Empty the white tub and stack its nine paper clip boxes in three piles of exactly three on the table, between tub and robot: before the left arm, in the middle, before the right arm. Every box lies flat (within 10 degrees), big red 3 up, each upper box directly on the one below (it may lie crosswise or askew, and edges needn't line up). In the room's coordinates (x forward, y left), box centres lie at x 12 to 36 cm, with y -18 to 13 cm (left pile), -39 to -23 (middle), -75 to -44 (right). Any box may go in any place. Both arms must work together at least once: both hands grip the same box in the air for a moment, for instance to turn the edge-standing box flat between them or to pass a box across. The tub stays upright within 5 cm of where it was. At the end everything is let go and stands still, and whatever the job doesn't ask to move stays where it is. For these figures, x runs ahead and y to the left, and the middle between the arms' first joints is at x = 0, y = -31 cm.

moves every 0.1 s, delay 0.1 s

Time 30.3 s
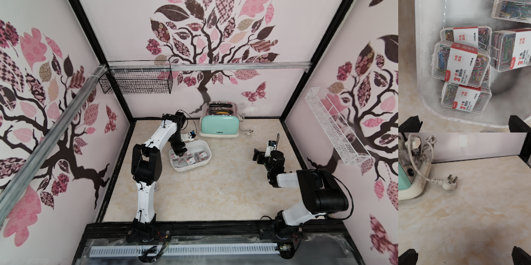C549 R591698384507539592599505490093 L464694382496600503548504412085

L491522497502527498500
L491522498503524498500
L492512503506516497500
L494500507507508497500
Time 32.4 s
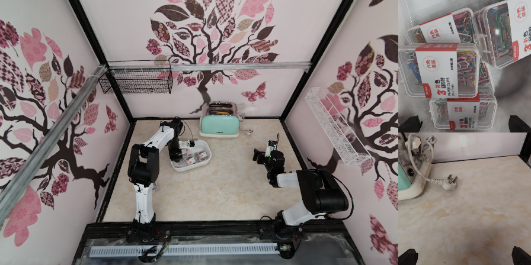C549 R591698384507539592599505490093 L461704380498600503525503403085

L500518502
L501519503
L500517501
L500515499
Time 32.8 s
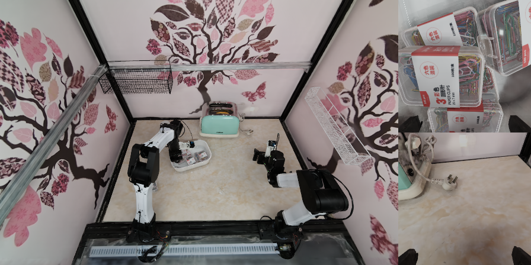C549 R591698384507539592599505490093 L461707381498600504525505403085

L500512498
L500509499
L500507500
L500507499
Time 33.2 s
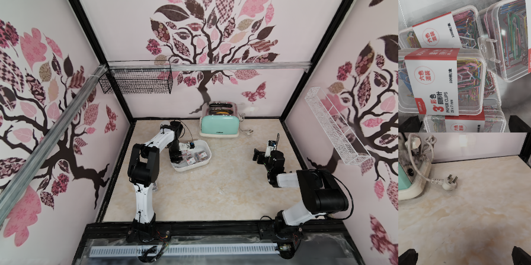C549 R591698384507539592599505490093 L461708381498600505525505403085

L500507498
L500507498
L499507498
L500505498
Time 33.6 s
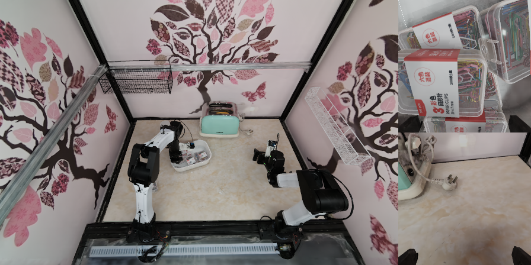C549 R591698384507539592599505490093 L461709381498600505525505403085

L500504499
L499502499
L499502499
L499502499
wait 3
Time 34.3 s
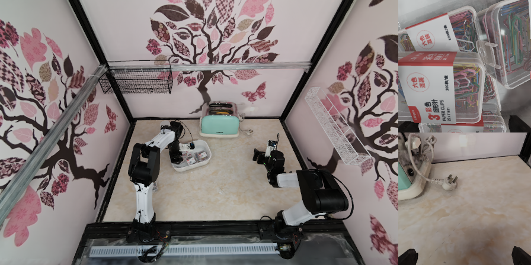C549 R591698384507539592599505490093 L461710380499600504525504403085

hold
hold
R500499500 L499500500499500500473
R500498500 L499500500499500500473
R494497499498500499500 L500498500500500500486
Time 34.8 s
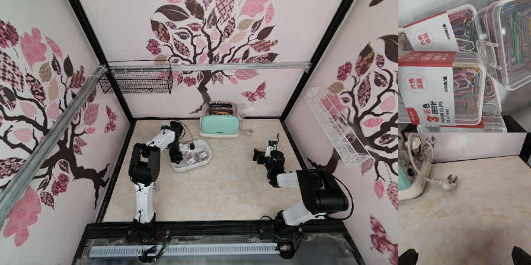C549 R591698384507539592599505490093 L461710380498600503526504403070

R487496498496500499500 L500497500500501500491
R468496496492499497487 L499487499499500500491
R454494496490500496487 L499477498498500500491
R440496494487499495483 L499459495497501500490
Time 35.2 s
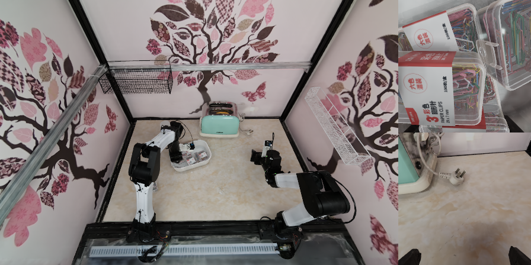C549 R580697384504544590600502495081 L461709380498600502526503403068

R436501491485500494489 L498445492497501501490
R434504490483500493494 L498449493498500500490
R434506490483500493500 L497457492499499500490
R434511489482499492500 L493470488500490499490
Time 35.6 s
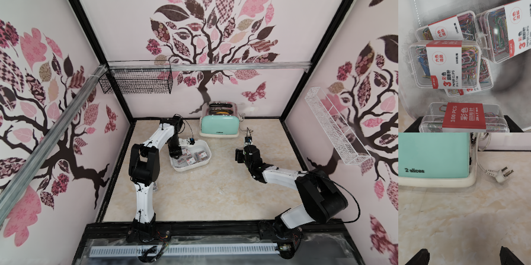C549 R556694383498552586600500503070 L461699381497600501526502403068

R434513487481498492500 L490478486502481498490
R434512487481497492500 L483480478503467498490
R433510487482496492500 L479480470504456497490
R433510487483495491500 L477480468504450497490
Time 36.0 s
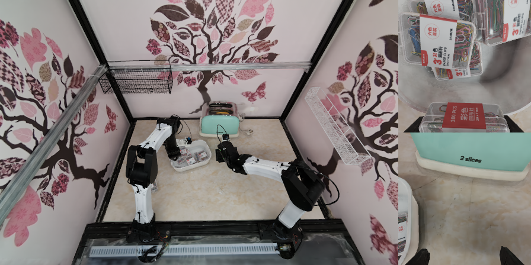C549 R528693382492564577599497512070 L457697374496600496545498410068

R433511486483495491500 L478481468505448497490
R433512485483494491500 L479483469504448497490
R434512484482493491500 L480486467504448497490
R436513483482492491500 L479487467503448498490
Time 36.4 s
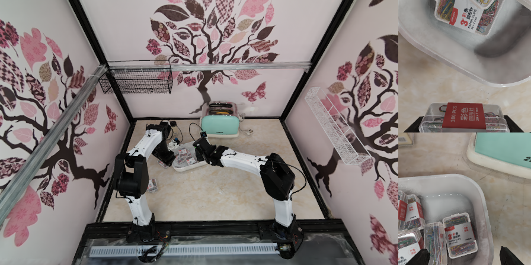C549 R500692381488573568598496522070 L448695362497600494582499443068

R438514482481491490500 L479487467503448499490
R453516482483492490500 L479487467503448499490
R468518482485494490500 L479489466502448500490
R489517485490497491500 L481492468501453500490
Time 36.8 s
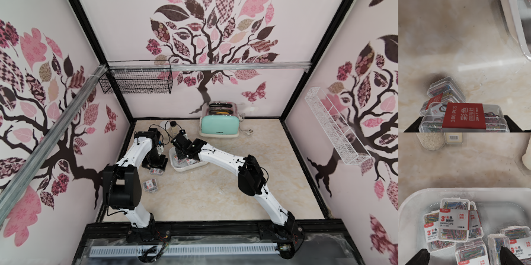C549 R475691381481579558595499532070 L439694350499600492600500492068

R498513491494499494500 L483495471501458500490
R505512492496500495500 L490500479501473500490
R502508496497500497500 L495503487502485499490
R501507497498500498500 L500500496503494499490
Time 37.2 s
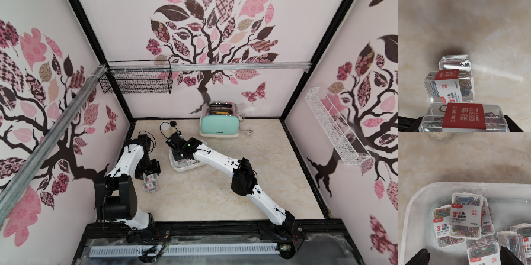C549 R472693379483582554594497534070 L433696341501599490595502530068

R501507497498500498500 L501497502505497499490
R502510496498500497500 L501494504506498500490
R502510496498500497500 L501493503505499499490
R502510496498500497500 L501492502505499499490
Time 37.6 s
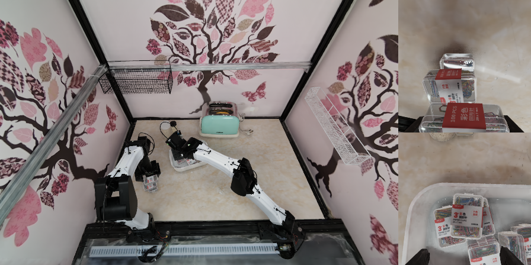C549 R472692379482582554594498534070 L433697340502599490594502534068

R503510496498500497500 L502492502504500499490
R503510496498500497500 L501493502504500500490
R502509497498500497500 L501496501
R502509497498500498500
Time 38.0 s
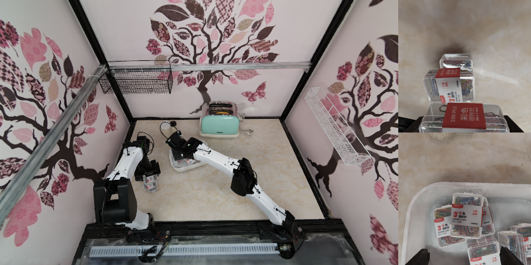C549 R472693379483582554594497534070 L433696340502600493594501534068

R501506498
hold
R500497500
R500497500
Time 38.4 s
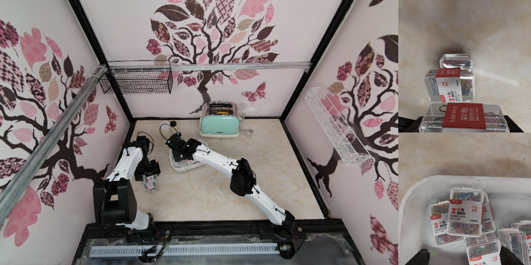C549 R473696378485584552594496534070 L433695341502600494594500535068

R500497500
R500496500
R500496500
R499496500
R499495501
R499494501
R499494501
R499494501
R499494501
R499494501
R499495501
R499495501
R498499505502502502500 L496504499502498500490
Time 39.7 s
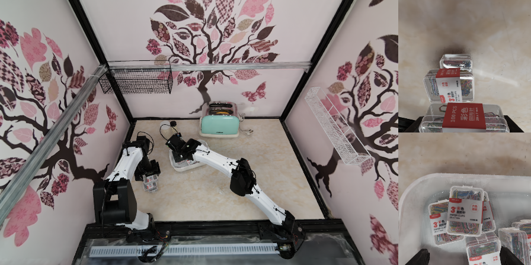C549 R473696378485584552594496534070 L433695341502600494594500535068

R498504508502504503500 L491507499503497501490
R496513514502504503500 L486513499506495503490
R496523519501504502500 L481517502509494504490
R499534519500503498500 L486519502507496503490
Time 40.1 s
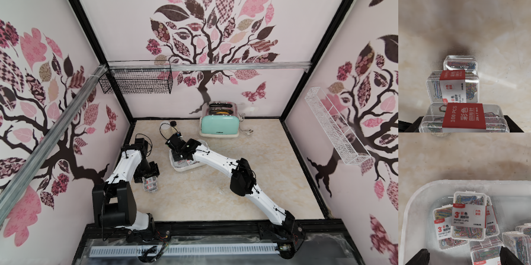C549 R471695379482582554595499533070 L431698339502600497593500538068

R502544518498502495500 L491518504505498502490
R505547516497502494500 L495514506503500502490
R504542514497501494500 L496512505
R502530512499501497500 L496509503500500501490
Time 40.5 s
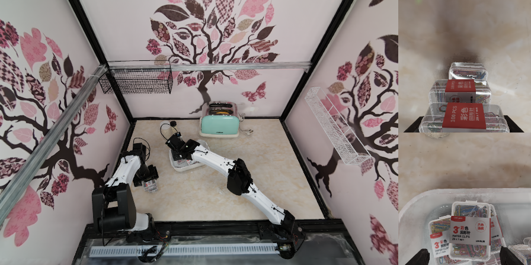C549 R470701384483582554595500531070 L429703339501600501591499540068

R500522509 L497507501
R502520506 L497505500
R502520505499500497500 L497505499
R505524503498500496500 L497504499
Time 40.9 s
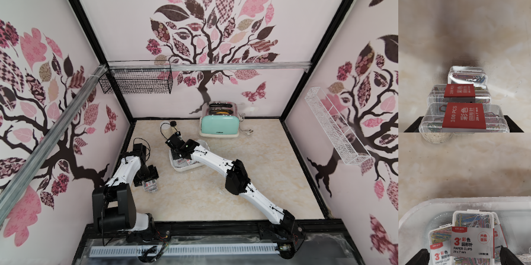C549 R468701386481581556595501530070 L429704339501600502591498540068

R507526502497500495500 L497504499
R507524502498500495500 L497504499
R505519503498500496500 L497504499
R505519503498500496500 L498503499
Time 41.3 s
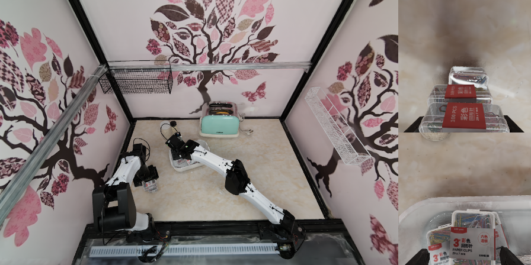C549 R469703386482581555595501530070 L429705339501600501591499541068

R504517502499500497500 L498502499
R504512500499500497500
R502504499
R499496500
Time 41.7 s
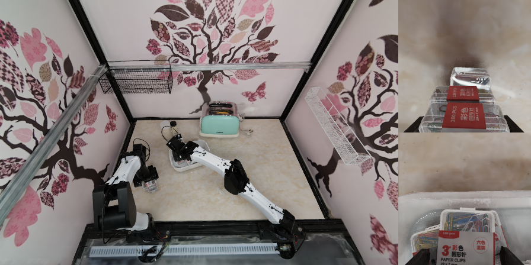C549 R470709387485583554595498530070 L428705339500600501591499541068

R499496500
R499496500
R499496500
R499496501
R499496501
R499496501
hold
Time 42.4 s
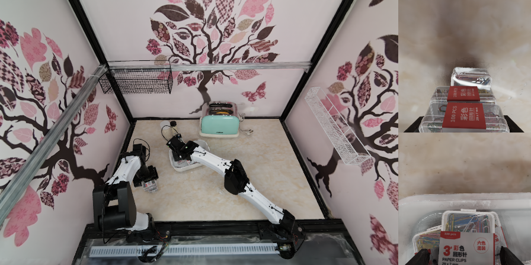C549 R470708387484582554595498530070 L428705339500600501591499541068

R502502500
R502502499
R501502499
R501503499
R501502499
hold
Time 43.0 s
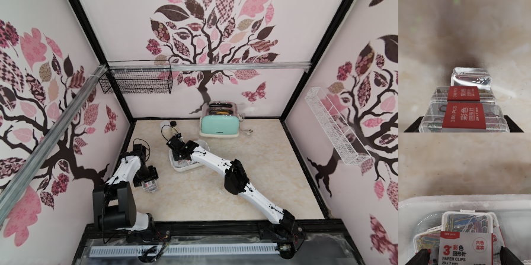C549 R470707387485582555595498530070 L428705339500600501591500541068

hold
R500503500
R499504501
R499505501
R499505501
R500504500500500500467 L500500500500500500518
R500502500500500500467 L500500500500500500518
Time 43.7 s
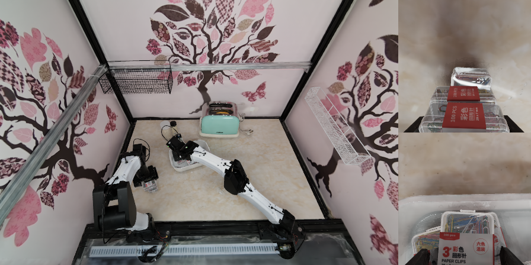C549 R470708387485583554595498530062 L428705339500600501591500541070

R500502499500500500484 L500500500500500500513
R501502499499499500489
R501501499499499500489 L501497500
R501500498499499500489 L501494500
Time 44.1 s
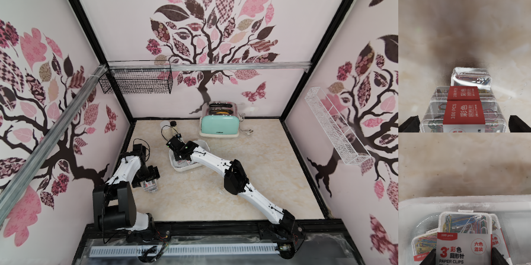C549 R470708387485582555596498529049 L428705339500600501591500541085

R500488497500499502490 L501483497498500500500
R499476498501499504490 L501473495
R500456498503499506490 L501468497
R500436498504499508490 L501469497
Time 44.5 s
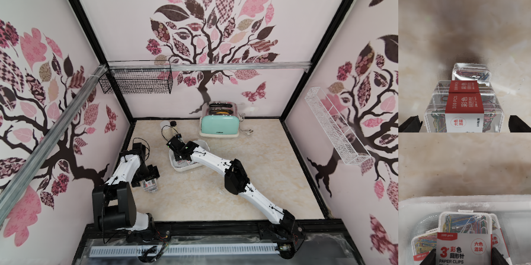C549 R470708387485582555596498529049 L428702339501600499591500541085

R501426496506499510490 L504478502500505500500
R502420496507499512490 L508485509501509500500
R510429490507499513490 L519489522503523501500
R515441486508499513490 L529492533503535501500
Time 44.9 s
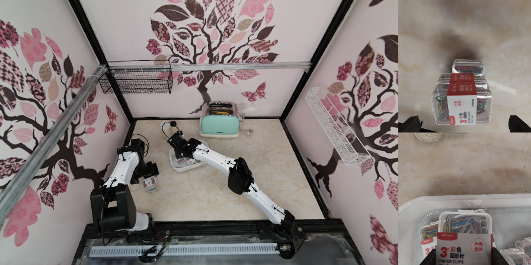C549 R473698385483581556596499529049 L429696340500600500593500537085

R527459476505499510490 L537493542503545501500
R532466472504499509490 L538493548504550501500
R536469469503500508490 L539492550505552501500
R538469468503500508490 L540492551505553501500
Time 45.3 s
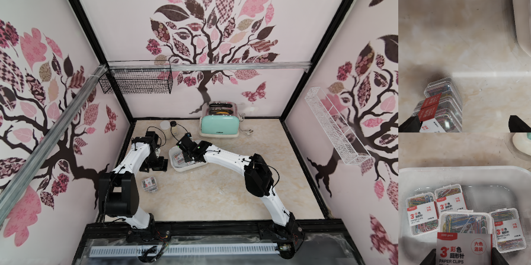C549 R487694375485582555596498529049 L441696352500600500600500493085

R537469467503500509490 L541493550505554502500
R538471466503500508490 L541493549504554503500
R538474465502499508490 L540494545503553503500
R538477464501499507490 L539493543502552503500
